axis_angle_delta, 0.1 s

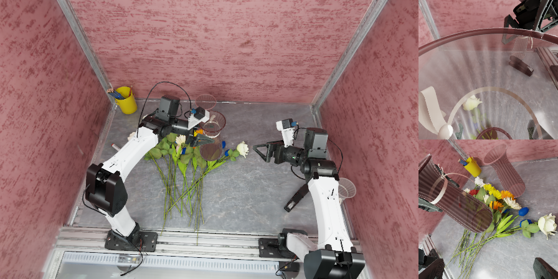R 298 -189 289, 52 74 -43, 50 -67 -55, 92. L 349 5 285, 3 -94 -33, -100 -4 1, 66. Camera -131 -8 988, 54 2 -84, 5 -100 1

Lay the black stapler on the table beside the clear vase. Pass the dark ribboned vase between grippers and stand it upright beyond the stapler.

right position: 1.7 4.4 2.3; rotation: 0.16 -0.67 0.72 24.2; gripper: 9.2
left gripper: 2.6
